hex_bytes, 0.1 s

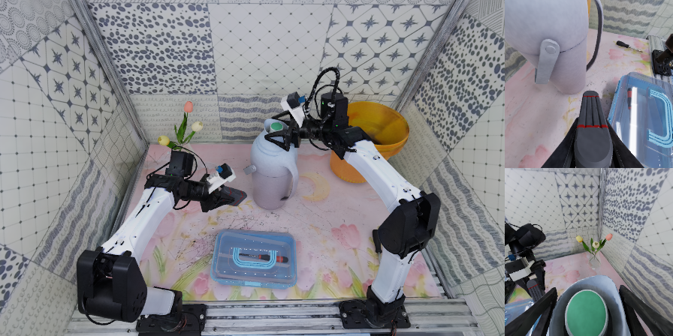R 64 514 580, -93 21 29, 29 0 96, 78. L -72 671 433, 76 60 25, 33 -2 -94, 26. Camera 885, 0 77 63, 100 0 0

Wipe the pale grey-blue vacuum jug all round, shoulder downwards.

7FC80A7FA76580181C4368847F27938107FE7E8DB7
